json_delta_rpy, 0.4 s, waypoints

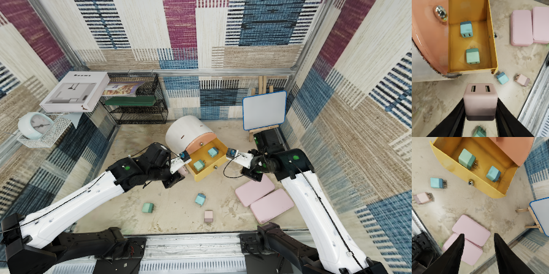R 243 -222 248, 41 25 -88, 86 -42 28, 51. L 243 49 202, 34 -47 -81, -85 -52 -6, 41. Camera -42 -62 800, 63 -1 -78, -3 -100 -1

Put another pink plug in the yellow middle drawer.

{"right": {"position": {"x": 4.8, "y": -1.1, "z": -0.2}, "rotation": {"roll": 3.9, "pitch": 0.5, "yaw": -6.4}, "grip": 0.56}, "left": {"position": {"x": 78.8, "y": -86.7, "z": 12.6}, "rotation": {"roll": -8.4, "pitch": -3.9, "yaw": 5.5}, "grip": 0.32}}
